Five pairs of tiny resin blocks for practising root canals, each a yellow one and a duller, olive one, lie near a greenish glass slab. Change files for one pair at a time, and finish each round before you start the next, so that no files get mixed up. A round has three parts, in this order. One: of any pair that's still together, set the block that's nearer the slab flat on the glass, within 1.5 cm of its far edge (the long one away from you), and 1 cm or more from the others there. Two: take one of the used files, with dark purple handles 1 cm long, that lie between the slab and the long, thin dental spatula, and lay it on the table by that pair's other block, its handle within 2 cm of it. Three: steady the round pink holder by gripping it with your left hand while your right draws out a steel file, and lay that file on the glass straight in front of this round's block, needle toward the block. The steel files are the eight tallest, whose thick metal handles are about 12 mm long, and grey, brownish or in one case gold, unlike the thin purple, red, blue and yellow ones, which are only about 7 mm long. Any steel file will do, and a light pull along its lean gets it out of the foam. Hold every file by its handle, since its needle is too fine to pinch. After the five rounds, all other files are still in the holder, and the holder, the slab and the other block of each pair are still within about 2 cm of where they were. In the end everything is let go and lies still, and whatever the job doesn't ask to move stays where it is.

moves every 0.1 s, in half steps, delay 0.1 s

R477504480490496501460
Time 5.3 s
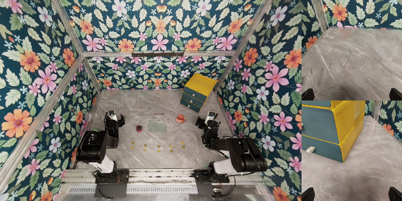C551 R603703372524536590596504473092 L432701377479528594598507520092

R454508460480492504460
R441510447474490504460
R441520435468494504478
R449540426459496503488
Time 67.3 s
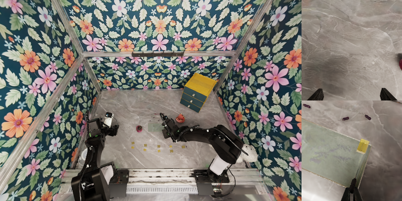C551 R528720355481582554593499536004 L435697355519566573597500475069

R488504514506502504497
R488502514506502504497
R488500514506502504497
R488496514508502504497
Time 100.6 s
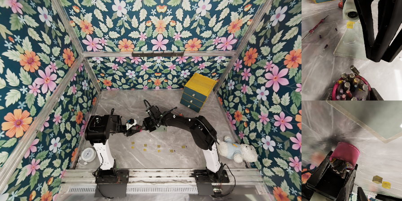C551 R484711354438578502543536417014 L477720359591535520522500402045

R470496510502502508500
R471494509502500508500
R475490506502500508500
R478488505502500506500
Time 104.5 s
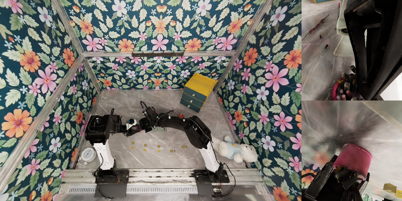C551 R477714356435576505540539417004 L477720359591535520522500402045

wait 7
R499498498
R499494496
R496486495
R493478492
R490468488
R485456486
R488458487
R488462489
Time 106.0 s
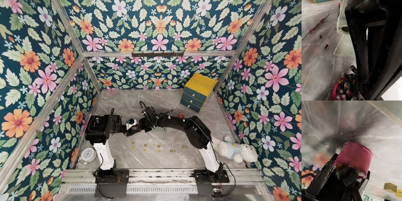C551 R476713356436577505540539417003 L477720359591535520522500402045

R499472490
R505478496
R505478496
R505478496
R505478496
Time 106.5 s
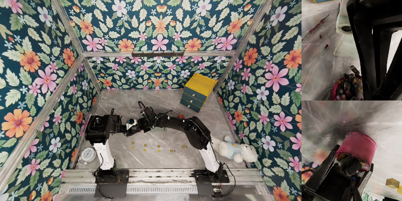C551 R474712354436577505541539418003 L477720359591535520522500402045

R504476499
R500476500
R499482503
R501492502
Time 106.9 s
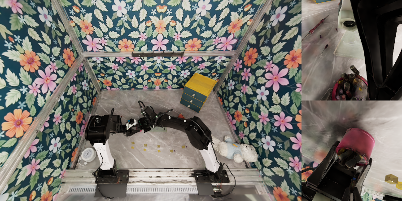C551 R475708354436576505540539417003 L477720359591535520522500402045

hold
R502506499
R502504499
R502504499
R502504499
R502504499
R502504499
R502504499
R499504498
R499504498
R501504497
R502504499
R502504499
hold
R514490504 L500500500500500500526
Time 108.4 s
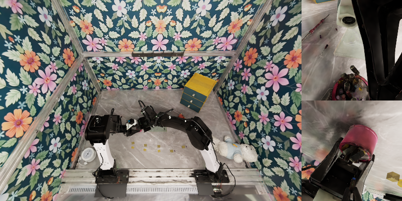C551 R475708354435576505540539417003 L477720359591535520522500402045

R526476509499502498498 L500500500500500500526
R540478506508490491498 L500500500500500500517
R549484508514478485498
R550496505519472479498 L475482495
